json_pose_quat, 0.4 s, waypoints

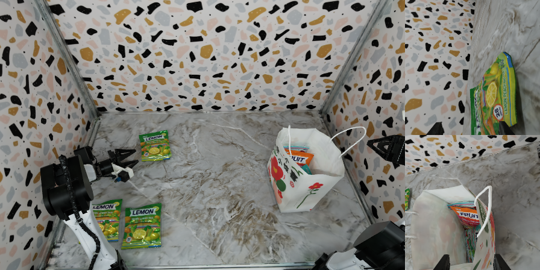R 267 -421 366, 74 32 -59, 7 -91 -40, 39. L 433 320 82, 51 -85 -13, -36 -8 -93, 47. Camera -115 58 883, 63 -1 -77, -2 -100 0
{"right": {"position": [0.267, -0.421, 0.366], "rotation": [0.202, -0.890, 0.053, -0.406], "gripper": 0.039}, "left": {"position": [0.433, 0.320, 0.082], "rotation": [0.062, -0.328, 0.676, -0.657], "gripper": 0.047}}

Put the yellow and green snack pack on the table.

{"right": {"position": [0.266, -0.421, 0.366], "rotation": [0.206, -0.889, 0.054, -0.406], "gripper": 0.040}, "left": {"position": [0.419, 0.323, 0.124], "rotation": [0.081, -0.350, 0.668, -0.652], "gripper": 0.048}}
